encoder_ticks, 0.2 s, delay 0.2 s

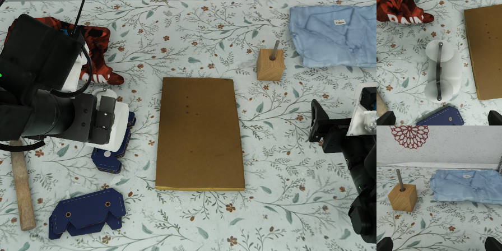R joints -2 91 12 67 -4 -2, 365 -303 111, 98 4 -18, 5 -100 2, 93. L joints -31 77 72 -57 -8 -18, 288 164 206, 48 -11 -87, -19 -98 2, 93. Camera 3 -1 696, 48 -1 -88, 0 -100 1
2029,3080,2182,2809,1999,2031,93,1698,2927,2867,1397,1953,1839,93

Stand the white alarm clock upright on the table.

2029,3080,2182,2809,1999,2031,93,1712,2981,2686,1667,1951,1877,93
